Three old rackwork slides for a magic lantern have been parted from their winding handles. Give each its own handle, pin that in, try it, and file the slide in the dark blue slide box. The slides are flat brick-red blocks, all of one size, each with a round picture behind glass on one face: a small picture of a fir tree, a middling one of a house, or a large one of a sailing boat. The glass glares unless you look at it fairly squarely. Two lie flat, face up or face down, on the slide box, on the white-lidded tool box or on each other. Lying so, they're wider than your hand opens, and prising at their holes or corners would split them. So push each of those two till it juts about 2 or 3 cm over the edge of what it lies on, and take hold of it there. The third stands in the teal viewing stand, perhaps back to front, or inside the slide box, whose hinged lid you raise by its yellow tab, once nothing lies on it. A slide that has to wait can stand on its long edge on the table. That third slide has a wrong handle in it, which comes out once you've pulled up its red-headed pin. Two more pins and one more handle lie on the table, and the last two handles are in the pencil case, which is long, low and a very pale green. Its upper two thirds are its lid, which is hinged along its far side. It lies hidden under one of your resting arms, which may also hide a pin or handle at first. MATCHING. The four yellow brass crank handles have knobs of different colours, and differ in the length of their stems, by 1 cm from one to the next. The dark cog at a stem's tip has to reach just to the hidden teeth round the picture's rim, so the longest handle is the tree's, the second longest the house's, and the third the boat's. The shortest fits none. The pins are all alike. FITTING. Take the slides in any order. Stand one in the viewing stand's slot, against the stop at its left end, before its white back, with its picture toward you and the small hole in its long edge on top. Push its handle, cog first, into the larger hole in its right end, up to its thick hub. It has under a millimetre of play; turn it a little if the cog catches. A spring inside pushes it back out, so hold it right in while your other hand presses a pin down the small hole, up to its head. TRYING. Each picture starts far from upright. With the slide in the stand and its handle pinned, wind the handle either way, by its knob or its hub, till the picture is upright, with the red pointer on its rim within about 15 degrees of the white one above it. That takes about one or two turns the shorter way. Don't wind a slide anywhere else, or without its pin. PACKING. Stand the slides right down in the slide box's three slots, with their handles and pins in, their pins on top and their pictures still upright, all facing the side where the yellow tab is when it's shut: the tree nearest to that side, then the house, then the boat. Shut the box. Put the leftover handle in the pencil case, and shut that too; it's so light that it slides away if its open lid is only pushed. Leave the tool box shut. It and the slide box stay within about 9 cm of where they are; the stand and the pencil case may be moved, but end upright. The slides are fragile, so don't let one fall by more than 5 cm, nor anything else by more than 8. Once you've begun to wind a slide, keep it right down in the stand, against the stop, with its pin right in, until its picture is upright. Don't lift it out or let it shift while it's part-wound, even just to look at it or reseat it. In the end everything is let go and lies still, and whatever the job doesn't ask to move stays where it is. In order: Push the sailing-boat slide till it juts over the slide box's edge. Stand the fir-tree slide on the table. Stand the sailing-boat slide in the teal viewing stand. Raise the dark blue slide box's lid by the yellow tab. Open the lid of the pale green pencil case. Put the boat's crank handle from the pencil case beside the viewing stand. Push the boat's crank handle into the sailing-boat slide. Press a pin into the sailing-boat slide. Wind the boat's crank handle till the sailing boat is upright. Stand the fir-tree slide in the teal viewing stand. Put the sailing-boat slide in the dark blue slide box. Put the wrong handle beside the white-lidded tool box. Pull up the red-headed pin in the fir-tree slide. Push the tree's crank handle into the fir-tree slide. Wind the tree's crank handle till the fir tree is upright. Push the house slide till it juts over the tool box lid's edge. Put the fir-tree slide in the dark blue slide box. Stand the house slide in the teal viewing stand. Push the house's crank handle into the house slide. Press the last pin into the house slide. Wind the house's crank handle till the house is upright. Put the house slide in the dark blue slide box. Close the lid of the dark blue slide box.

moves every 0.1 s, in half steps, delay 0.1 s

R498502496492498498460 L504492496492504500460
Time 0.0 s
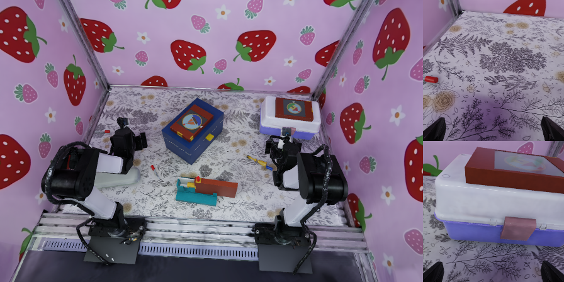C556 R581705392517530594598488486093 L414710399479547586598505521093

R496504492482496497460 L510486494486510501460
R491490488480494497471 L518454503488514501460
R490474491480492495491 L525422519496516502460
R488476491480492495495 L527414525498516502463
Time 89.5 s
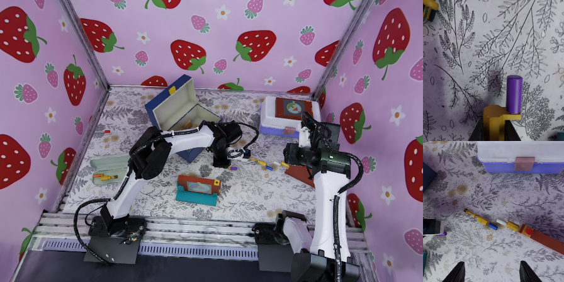C556 R574673354493580559599513495053 L520723367525597499496500400018

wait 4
L500506498
L500512498
L502512498
L502518498
L502524498
L500526498500498502490
L498526498
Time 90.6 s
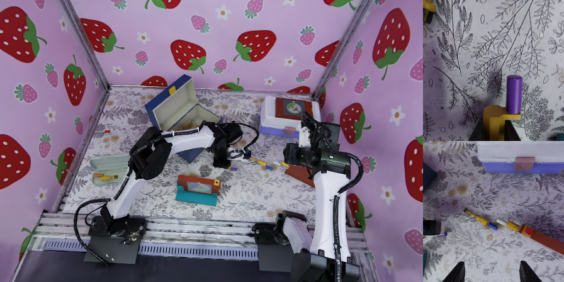C556 R574673354493580559599513495053 L520723367525597499495500400018

L496522498
L496520498
L496518500
L496518500
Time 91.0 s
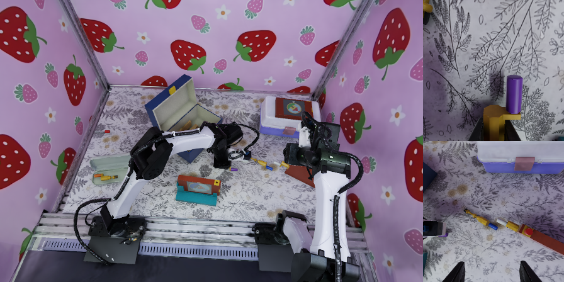C556 R574673354493580559599513495053 L520724367525597499495500400018

L496516498
L498512500
L500504500
hold
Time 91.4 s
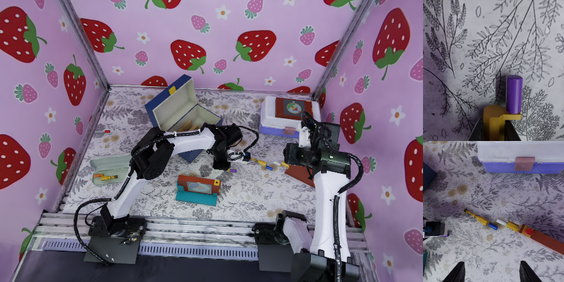C556 R574673354493580559599513495053 L520726366523597498495500400018

hold
hold
hold
R490508503498492498486 L500498500500500500525
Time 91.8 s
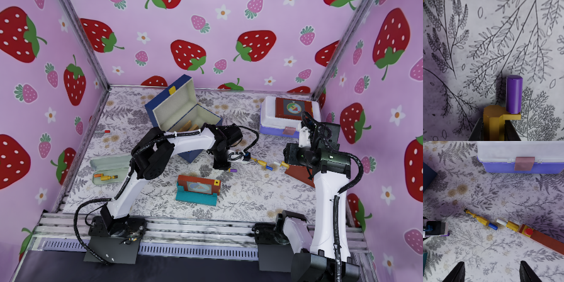C556 R574673354493580559599513495053 L520726367524597499496500400018

R480514505496484496486 L500498500500500500525
R464520508496472494492 L500498500500500500521
R454524510496462492500
R449526513494454490500
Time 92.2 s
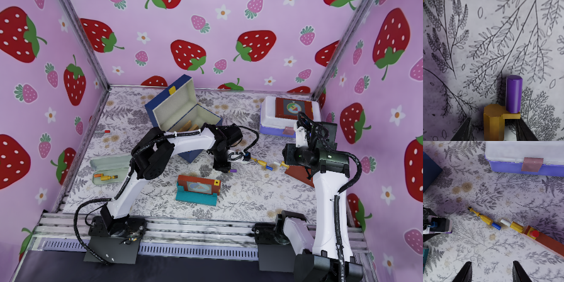C556 R570673355489580558599511503039 L520726367524597499496500400042

R445528515493450488500
R443524515493448488500
R443516517497446488500
R443512517499446490500 L494478498
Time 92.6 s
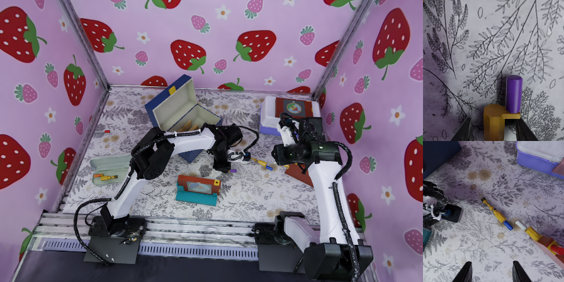C556 R562678356480585548596508526039 L520726367524597499496500400042

R441504517501446490500 L490456497498500502500
R439506517501444490500 L490432497498502502500
R437510517501444490500 L496408500500504500500
R439514515502446492500 L486390507506508494500
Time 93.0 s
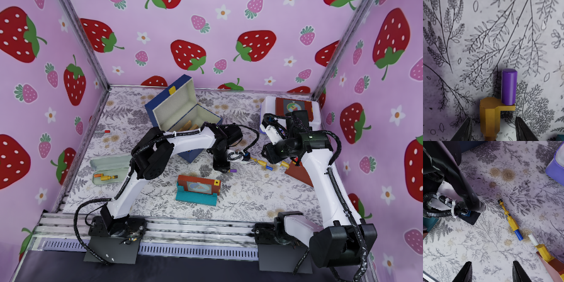C556 R553680359472587540586504551039 L519724366521598497496498400042

R439516513502446492500 L472382507510510492500
R456510510502460496500 L470406504508510492500
R460510508502464496500 L448424511512514495500
R462510506502466496500 L427448516512516501500
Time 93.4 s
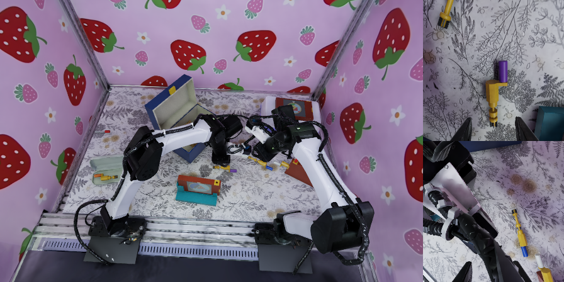C556 R545682361467589531572502570039 L518710366525597500492502400042

R456516506500464496500 L405456517514520505500
R466514504500472498500 L429458518514518501500
R466516504500472498500 L429458518516518501500
R462518504500470498500 L425462518518518503500
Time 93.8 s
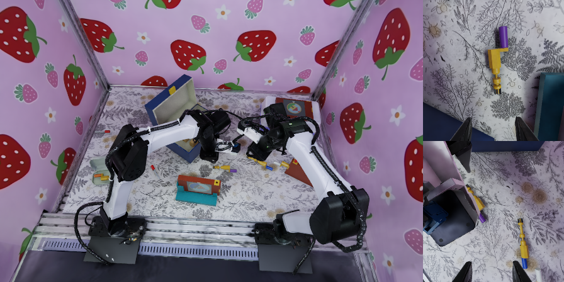C556 R540685362465590526561501579039 L507706368523597503485506401042

R454524506500464498500 L411466521518520507500
R464522504500472500500 L429466524518516503500
R464524504500470500500 L431466526518514505500
R460528504500468500500 L423472522516514507500
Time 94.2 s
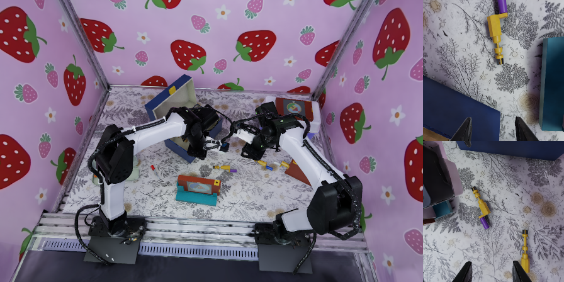C556 R535688364463591521549500587039 L495703370520598507478512403042

R452538504498464498500 L409476523516514509500
R462530502498472498500 L425478522514512507500
R462534504500472500500 L425478522512510507500
R460540504500470500500 L425480522512510509500
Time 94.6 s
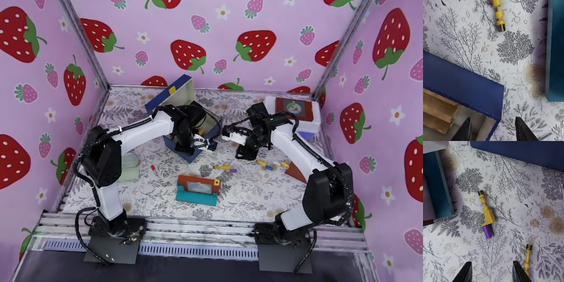C556 R529693365463592514537500593039 L484701373516598512473516405042

R454554504500464500500 L407484521513510511500
R462546500498470500500 L425484518510508509500
R466552500500472500500 L425484518508506510500
R468560498498474502500 L421488518509506512500
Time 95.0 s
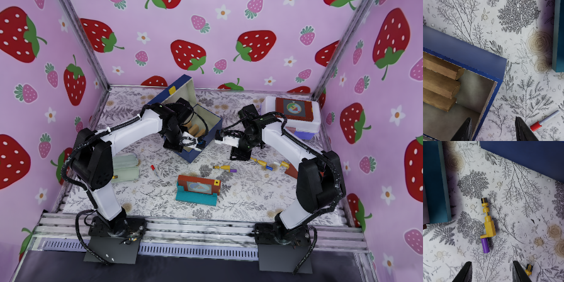C556 R524700367462592510524500597039 L472699376512598516471519406042

R464576496496472500500 L405492519507504514500
R473570489494476500500 L421490514507504512500
R481564485494480500500 L425490514505504512500
R487560485496484500500 L421494514503504514500
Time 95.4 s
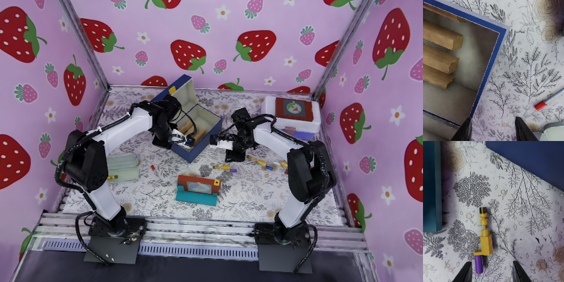C556 R519708369461592506513499599039 L461699380507598518470520407042

R489566483496486500500 L405496517503500516500
R491558478494488498500 L420496510503500512500
R495540478494490500500 L422496510501500512500
R495522482494492500500 L423496512501500512500
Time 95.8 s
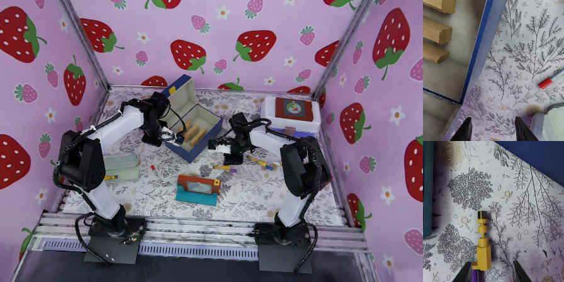C556 R518715369461592505509499600039 L449700383501598519471519406042

R499518480494494500500 L409500519499496514500
R501518476492496498500 L425500512499498512500
R501518476490496499500 L427504512497498512500
R503520474490496499500 L425508514495498512500
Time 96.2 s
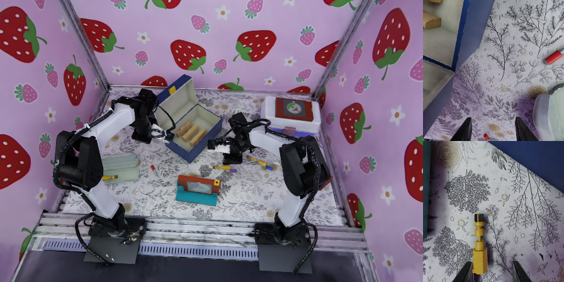C556 R517715370460592506507497600039 L438700387495598520473518405042

R503518476490496499500 L411512519493496512500
R503514480492498498500 L427512516493496510500
R501506488 L429510522495496510500
R502502492 L429506526497496510500
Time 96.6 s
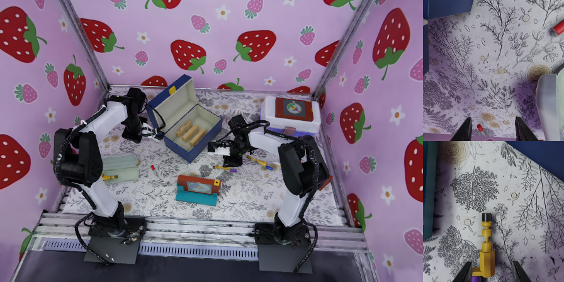C556 R518717368461592502506500600039 L426702389490598517477514404042

R502500494 L416508532495494510500
L431506526496496508500
L431510526494496508500
L429512528494496508500
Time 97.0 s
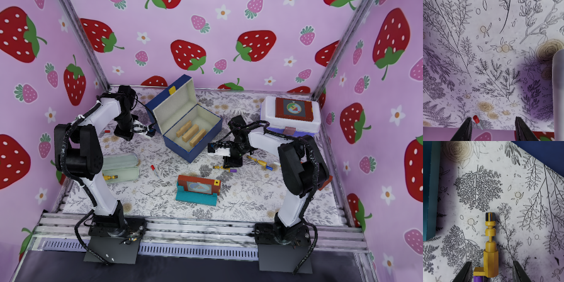C556 R518718367461592501506501600039 L415704393485598514481511402042

L416514534492494508500
L429512526494494508500
L433512523494496508500
L433514527492496506500
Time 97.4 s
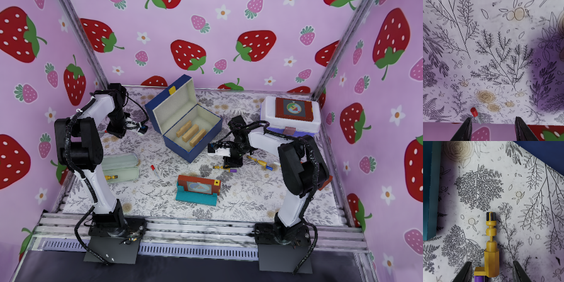C556 R518718367461592501506501600039 L405707398481598510485507401042

L420520536492492506500
L431516524492492506500
L435520519490494506500
L441518523490494506500
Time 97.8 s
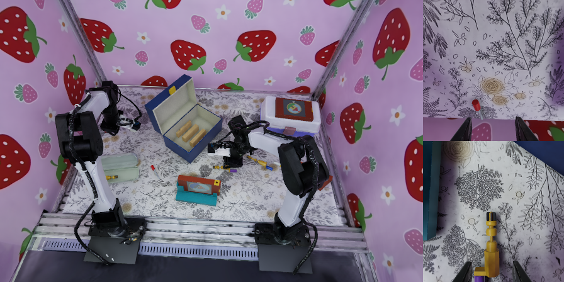C556 R518718367461592501506502600039 L395711404478597507490505401042

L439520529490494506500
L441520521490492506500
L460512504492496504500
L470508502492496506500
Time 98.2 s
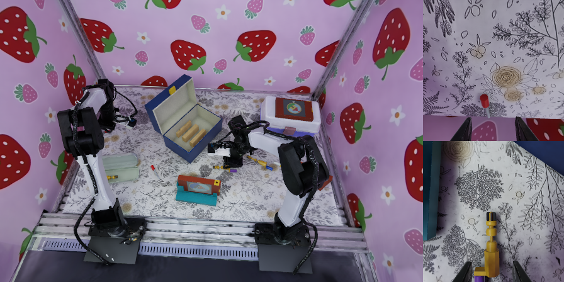C556 R518718367461592501506502600039 L387714410476597505494504400042

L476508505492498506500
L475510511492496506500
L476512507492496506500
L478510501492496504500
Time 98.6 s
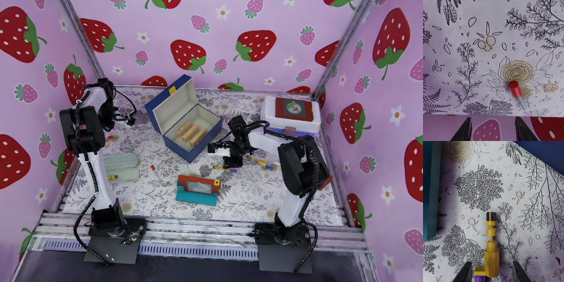C556 R518718367461592501506502600039 L385716413473596504495503400042

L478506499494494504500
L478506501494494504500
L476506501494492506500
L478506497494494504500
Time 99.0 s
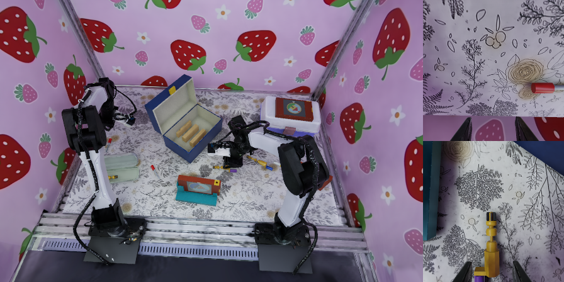C556 R518718367461592501506502600039 L383717415471596503495502400042

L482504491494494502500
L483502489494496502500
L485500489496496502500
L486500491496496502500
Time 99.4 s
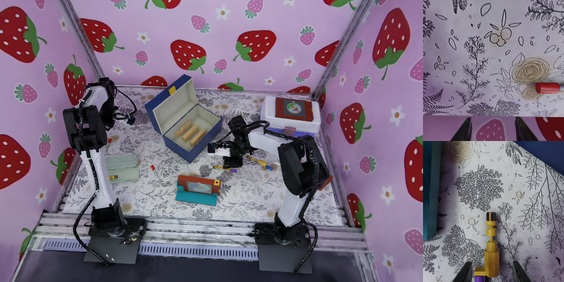C556 R518718367461592501506502600039 L383718416470595503496501400042

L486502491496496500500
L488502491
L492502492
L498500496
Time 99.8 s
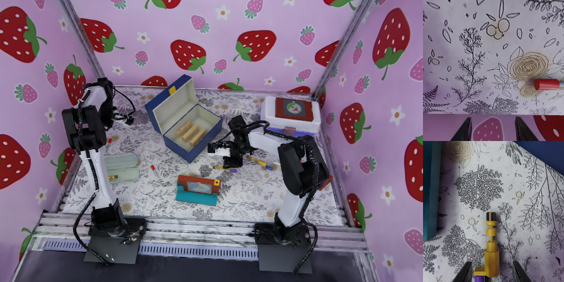C556 R518718367461592501506502600039 L381718415470595501498500400042

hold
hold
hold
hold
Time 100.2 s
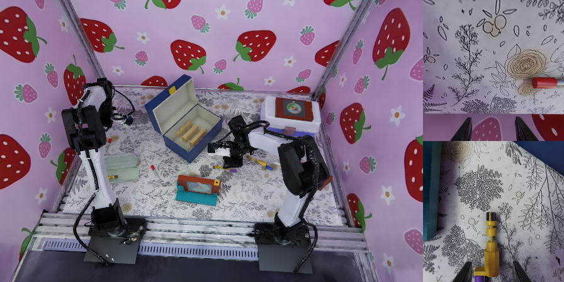C556 R518718367461592501506501600039 L380718414470595500498500400042

R498506502 L501500490500492500500
R496512502502498498500 L501498480502484500500
R496518502 L500494470502472498500
R494522502502498496500 L500488458504462496500
R496526504 L498476460508454496500
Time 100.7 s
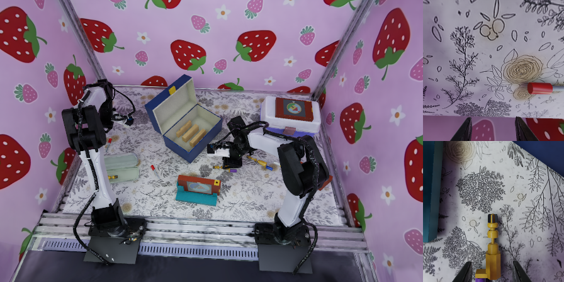C556 R517718366461592501505501600039 L381719412470595498506499400042

R496528506500500494500 L498470458510448494500
R498538506500500494500 L502462466512446491500
R500546506498500494500 L506462468513444489500
R502550504498500494500 L511468471511444487500
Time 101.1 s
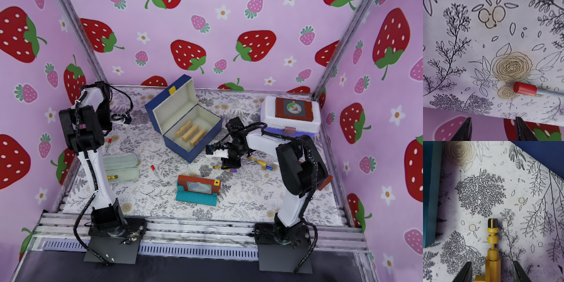C556 R516720366461592502504500600039 L379718407473596492529501404042

R502552502498502494500 L511468477511444487500
R502540504 L513470481511444487500
R502530506 L513470487511442489500
R502522508 L513478489509442490500
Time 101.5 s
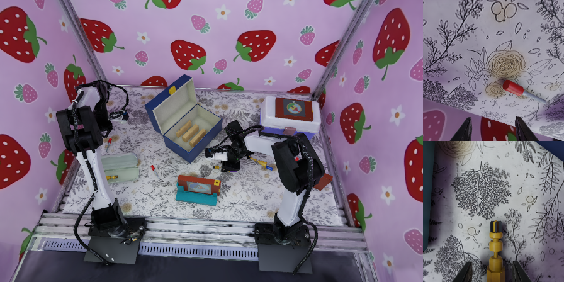C556 R516724366462592501504501600039 L380717404479597488554502416042

R504522506 L513482489505442490500
R504522504 L513492489503442490500
R506518502 L513502487499442490500
R504510502 L515514485495442490500
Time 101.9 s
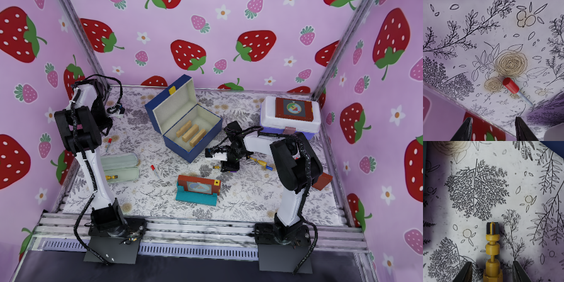C556 R516726366462593501505501600039 L381714404484598488575504434042

R502504502 L515516487495442490500
L516516491496442492500
L516514493496440494500
L516512495494442494500
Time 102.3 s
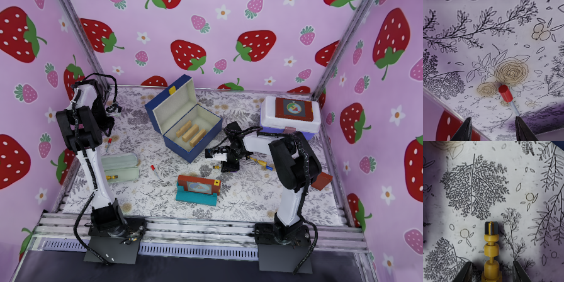C556 R516727367463593501505501600039 L382717404490598483590501456042

L516512495494444496500
L514504495496450496500
L514496493498454498500
L512492493498468498500
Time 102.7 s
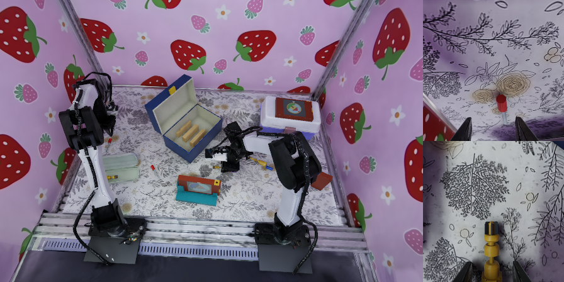C556 R516727367463593501505501600039 L383719405494598480598502480042

L510494494498480496500
L508498494498488496500
L508502492498494494500
L506502492498496494500
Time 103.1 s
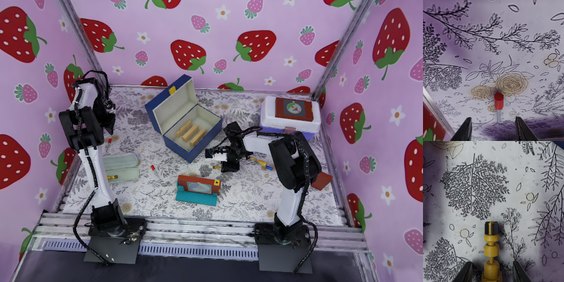C556 R516727367463593501505501600039 L383718405495598480599503490042

L506502492498498494500
L504502492
L504502494
L504502496
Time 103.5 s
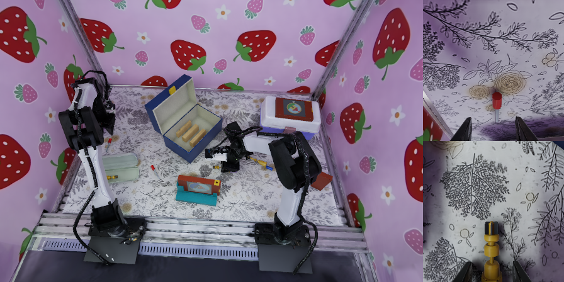C556 R516727367463593501505501600039 L384717405497598480600501491042

L502502496
L502502496
hold
hold
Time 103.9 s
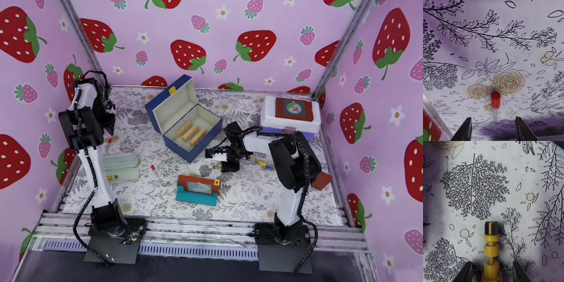C556 R516727367463593501505501600039 L384718404498598479600500491042

hold
hold
hold
R500500500500500500462 L500504502
R500500498500498500462 L500510502502500502500
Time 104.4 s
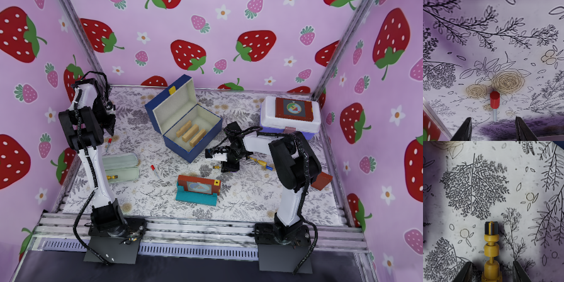C556 R516727367463593501505501600028 L384718404498598479600500491042

R500500500500500500484 L500514502
R500500500500500500484 L500516504
R500500500500500500484 L499510510508498504500
L499508512510498503500
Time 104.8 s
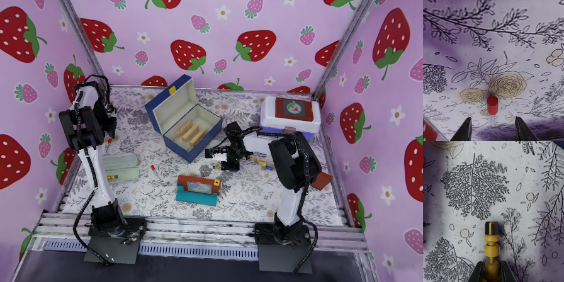C556 R516727367463593501505501600018 L385722402499597476600499491042

R502484496498500500490 L497508514510498503500
R504468492496500498490 L497508516510500503500
R502440494498502500490 L497508516510500503500
R498414502 L497512512508500504500
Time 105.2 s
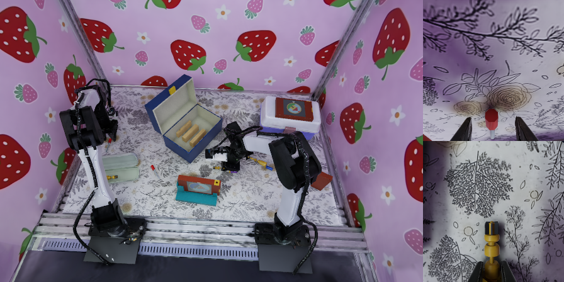C556 R517726365465594498505503600018 L385726401499597476600499492042

R506398494506508504490 L499506510508500504500
R515392477508512506490 L497498512508500504500
R524408463504514504490 L497496512508500504500
R533430444500516502490 L497496512506500504500
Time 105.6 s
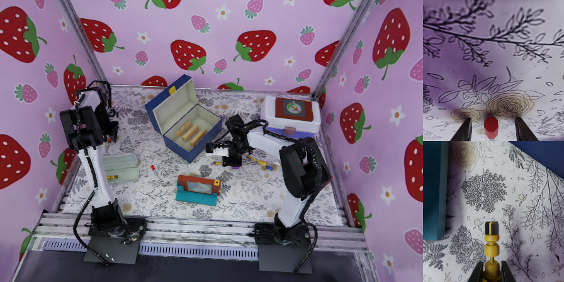C556 R517713365463593502507501600018 L385727401499597476600499492042

R542452430496518498490 L497496512506500504500
R546464424496520498490 L497496512508500504500
R546472424498520498490 L497496512506500504500
R544482424500520500490 L497496512506500502500
